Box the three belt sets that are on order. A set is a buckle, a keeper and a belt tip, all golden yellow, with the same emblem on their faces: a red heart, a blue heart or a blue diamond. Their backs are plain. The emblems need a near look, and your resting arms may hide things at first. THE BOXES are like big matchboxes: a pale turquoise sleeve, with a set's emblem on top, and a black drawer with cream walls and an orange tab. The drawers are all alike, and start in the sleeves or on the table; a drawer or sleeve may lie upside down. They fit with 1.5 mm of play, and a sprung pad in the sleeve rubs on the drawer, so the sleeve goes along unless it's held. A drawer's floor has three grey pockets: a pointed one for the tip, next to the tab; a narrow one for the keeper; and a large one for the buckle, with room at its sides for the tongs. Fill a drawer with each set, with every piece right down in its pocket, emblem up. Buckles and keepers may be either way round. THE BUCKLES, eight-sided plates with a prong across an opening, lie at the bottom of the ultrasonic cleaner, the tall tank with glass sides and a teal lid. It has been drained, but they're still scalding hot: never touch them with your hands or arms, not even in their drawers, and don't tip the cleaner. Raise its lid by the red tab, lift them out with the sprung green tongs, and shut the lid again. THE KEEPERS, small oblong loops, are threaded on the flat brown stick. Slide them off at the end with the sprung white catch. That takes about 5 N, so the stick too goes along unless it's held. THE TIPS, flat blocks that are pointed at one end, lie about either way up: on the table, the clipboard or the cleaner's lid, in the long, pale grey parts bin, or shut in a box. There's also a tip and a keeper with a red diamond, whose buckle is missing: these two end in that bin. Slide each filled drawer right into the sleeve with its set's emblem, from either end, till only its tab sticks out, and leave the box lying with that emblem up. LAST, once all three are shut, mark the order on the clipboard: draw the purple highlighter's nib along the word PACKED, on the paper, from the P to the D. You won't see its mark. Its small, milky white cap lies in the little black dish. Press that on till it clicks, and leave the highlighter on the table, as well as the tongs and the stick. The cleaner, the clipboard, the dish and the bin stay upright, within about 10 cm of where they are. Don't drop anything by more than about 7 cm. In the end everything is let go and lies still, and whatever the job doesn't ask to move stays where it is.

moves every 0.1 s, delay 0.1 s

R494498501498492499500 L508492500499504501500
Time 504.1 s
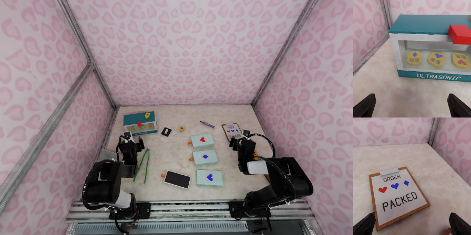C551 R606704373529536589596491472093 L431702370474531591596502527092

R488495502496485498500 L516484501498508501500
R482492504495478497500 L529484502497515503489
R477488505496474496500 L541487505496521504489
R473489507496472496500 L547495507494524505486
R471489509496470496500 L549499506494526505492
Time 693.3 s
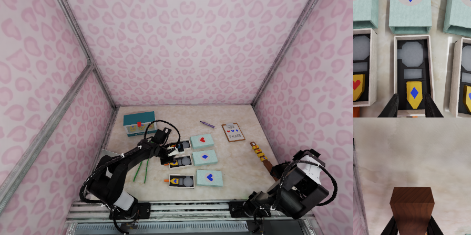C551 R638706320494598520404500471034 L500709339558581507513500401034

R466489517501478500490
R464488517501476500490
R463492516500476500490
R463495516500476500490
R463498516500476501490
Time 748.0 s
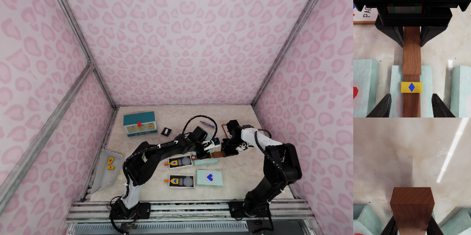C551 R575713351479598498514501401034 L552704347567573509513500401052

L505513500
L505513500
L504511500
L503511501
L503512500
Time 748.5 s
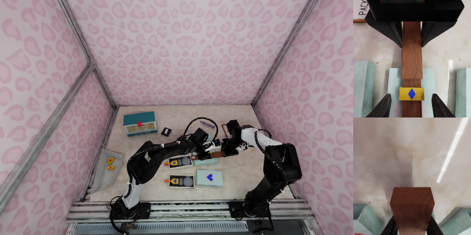C551 R575713351479598498514501401034 L554708347568573509513500401052

L501509500
L501510499
L500510499
L500512499
L499510498
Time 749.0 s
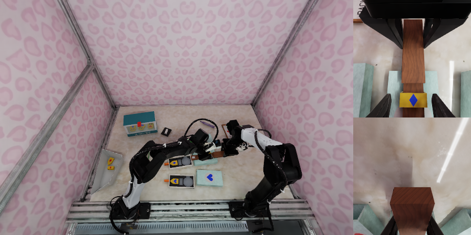C551 R575713351479598498514501401034 L555710348568573509513501401052

L498509497
L498507497
L497507497
L497507497
L496507497
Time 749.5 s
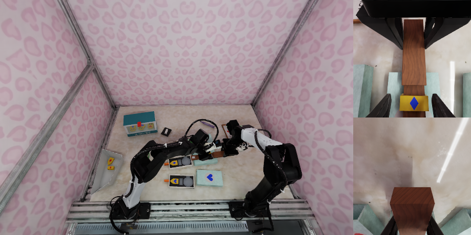C551 R575713351479598498514501401034 L556711348568572509513501401052

L497507497
L497507496
L497506497
L497504498
L499502499
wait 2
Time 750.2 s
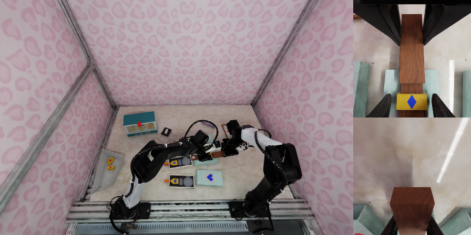C551 R575713351479598498514501401034 L555712348568573509513500401052

hold
L499500500500500501460
L499500500500500501460
L500500500500500500465
L500500500500500500465
L500500500500500500465
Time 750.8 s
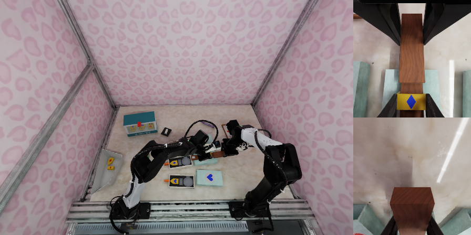C551 R575713351479598498514501401034 L555712348567573509513500401035

L485500500
L471500500
L460500497
L452501495
L451501494
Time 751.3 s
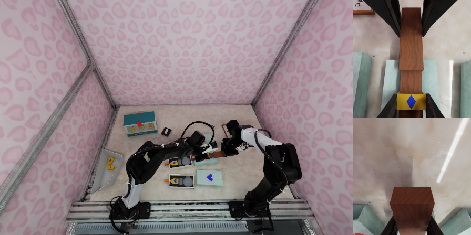C551 R575713351478598498514501401034 L549713347569572509513500401035

L453500493500501503490
L455500493
L456500493
L460500493
L462500493
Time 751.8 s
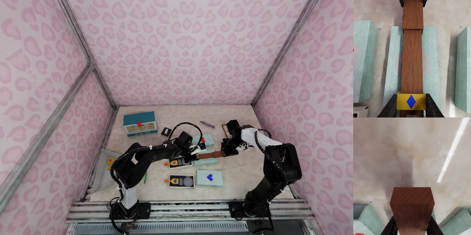C551 R575713351478598498513501401034 L533713345568573510514501401035

L465500493
L465500492
L465500492
L465498492
L476496493
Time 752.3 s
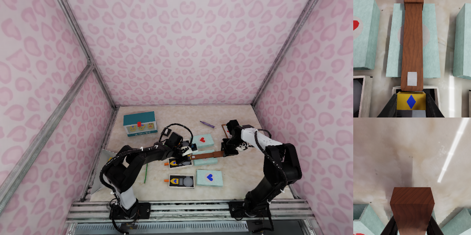C551 R575713351478598498513501401034 L521714343566574510515500401035

L489490495500503498490
L499487496501503496490
L500487496501503496490
L498475496501502496490
L497461495501502496490
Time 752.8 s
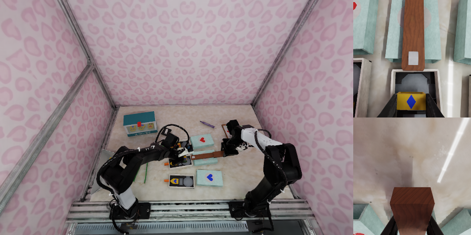C551 R575713351478598498513501401034 L516715342565576509515500401035

L492470495501501496490
L489485496500501497490
L488499497
L488507494
L490505493499501498490
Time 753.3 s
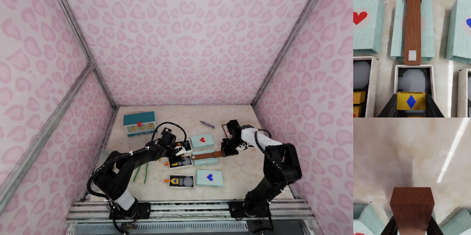C551 R575713351478598498514501401034 L513710341566574510515500401035

L493501496
L495498498502500497490
L496496501503500496490
L496496501503501496490
L497495502503501496490
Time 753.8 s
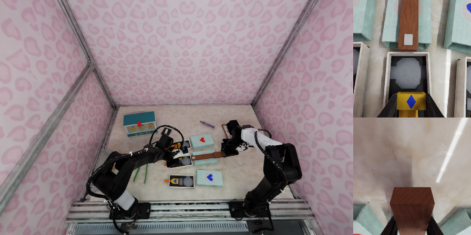C551 R575713351479598497514500401034 L509714339565575509516498401035

L500493502503501496490
L502492501503501496490
L502491502502501496490
L502491502502501497490
L502491501502501497490
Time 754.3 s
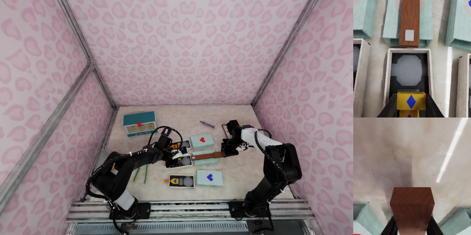C551 R575713351479598497514500401034 L508715339565575510516499401035

L502492502502501497490
L501494502
hold
hold
hold
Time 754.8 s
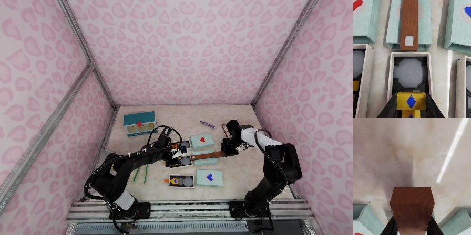C551 R575713351478598498514501401034 L509712339568573510515500401035

hold
L499504500
L499507501
L498510501
L498511501
L499513500
L499516499
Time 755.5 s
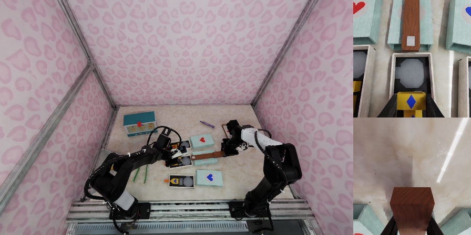C551 R575713351478598498514501401034 L509712340569572512515502401035

L499517498497499502490
L498515498497499502490
L499512499
L499510499
L498511498497499502490
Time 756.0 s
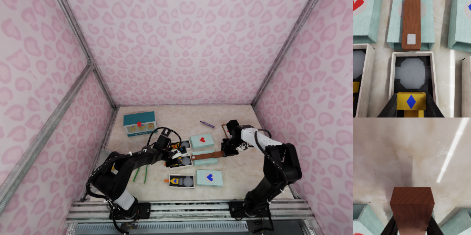C551 R575713351478598498514501401034 L509714340569572512515502401035

L498511497497499502490
L498511497497499502490
L498509497497499502490
L499505499
L500502500
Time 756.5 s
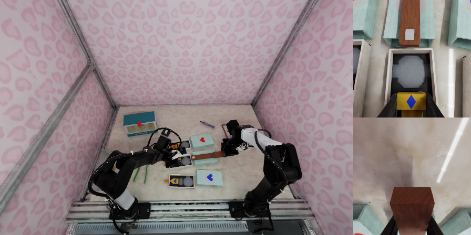C551 R575713351478598498514501401034 L508716340568573511515500401035

hold
hold
hold
L499502501
L499503501
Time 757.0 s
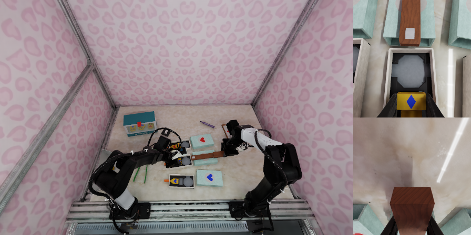C551 R575713351478598498514501401034 L508717340568573511516500401035

L500504501
L500504501
L500505501
L499505500
L499504500
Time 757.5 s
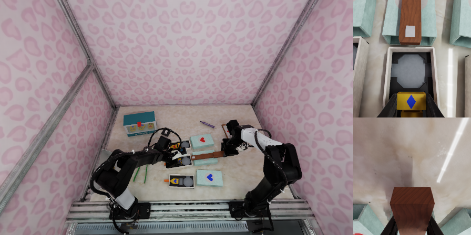C551 R575713351478598498514501401034 L508718340568573510516499401035

L500502500
hold
hold
hold
hold
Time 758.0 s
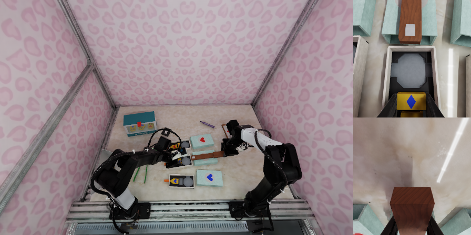C551 R575713351478598498514501401034 L508719340568573511516500401035

hold
hold
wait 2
L500500500500500500514
L500500500500500500505
L500495500
